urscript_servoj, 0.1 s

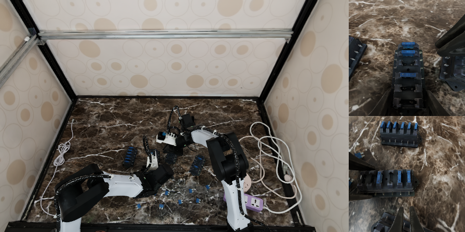R joints 21 125 82 -27 -44 -59, 386 -33 39, -2 74 -67, 100 -2 -5, 10. L joints -58 114 54 1 -42 -46, 312 20 23, 77 3 -63, 2 -100 -2, 47. Camera -100 -74 929, 62 -1 -79, -2 -100 -1
servoj([0.3683, 2.1783, 1.4257, -0.4690, -0.7681, -1.0330]) # right
rq_move(229) # right
servoj([-1.0085, 1.9937, 0.9503, 0.0153, -0.7343, -0.8098]) # left
rq_move(130) # left

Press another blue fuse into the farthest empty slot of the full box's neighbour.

servoj([0.2991, 2.1128, 1.4684, -0.5525, -0.8562, -1.1612]) # right
servoj([-1.0085, 1.9937, 0.9503, 0.0153, -0.7355, -0.8122]) # left
rq_move(148) # left
